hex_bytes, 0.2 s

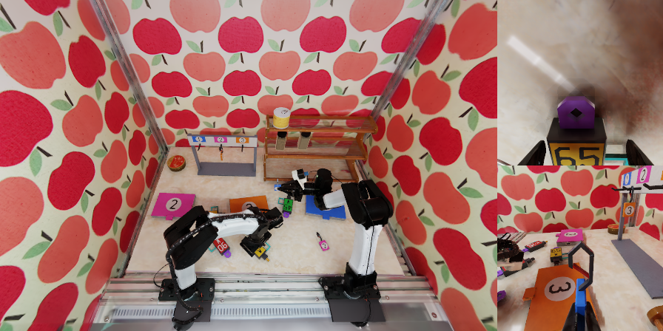R 142 756 503, -100 4 7, 7 5 100, 7. L 28 866 287, 1 100 0, 70 -1 71, 70. Camera 889, 0 77 64, 100 0 0

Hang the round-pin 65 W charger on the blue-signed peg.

800800800800800800FFF8047F8809800800800433
